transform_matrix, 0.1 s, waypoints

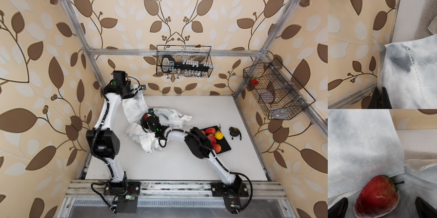R 450 197 52, 79 45 -41, 38 -89 -24, 92. L 515 283 288, 74 -9 -67, -68 -15 -72, 2. Camera -122 69 890, 62 0 -78, 1 -100 0
right matrix: 0.478 0.379 0.793 0.450 -0.033 -0.894 0.447 0.197 0.878 -0.239 -0.415 0.052; gripper: 0.092
left matrix: 0.035 -0.676 0.736 0.515 -0.984 -0.152 -0.093 0.283 0.175 -0.721 -0.671 0.288; gripper: 0.002

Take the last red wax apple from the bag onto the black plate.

right matrix: 0.483 0.375 0.791 0.452 -0.024 -0.898 0.440 0.199 0.875 -0.231 -0.425 0.046
left matrix: 0.032 -0.676 0.736 0.515 -0.984 -0.151 -0.096 0.283 0.176 -0.721 -0.670 0.288; gripper: 0.000
